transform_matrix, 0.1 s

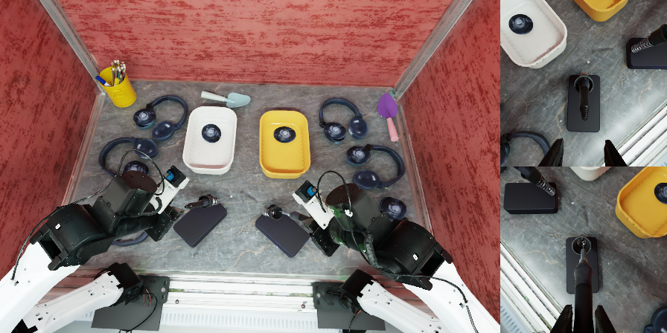R 147 -156 255, 38 40 -83, 74 -67 2, 16. L 169 158 251, 44 -36 -82, -64 -77 -1, 33. Camera -26 -18 901, 43 0 -90, 3 -100 1
right matrix: 0.547 0.745 0.382 0.147 0.628 -0.667 0.401 -0.156 0.553 0.020 -0.833 0.255; gripper: 0.016
left matrix: 0.627 -0.643 0.440 0.169 -0.534 -0.766 -0.358 0.158 0.568 -0.010 -0.823 0.251; gripper: 0.033

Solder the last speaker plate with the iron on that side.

right matrix: 0.546 0.751 0.372 0.155 0.634 -0.660 0.403 -0.147 0.548 0.016 -0.837 0.240; gripper: 0.000
left matrix: 0.628 -0.642 0.439 0.169 -0.533 -0.767 -0.358 0.158 0.566 -0.010 -0.824 0.251; gripper: 0.034
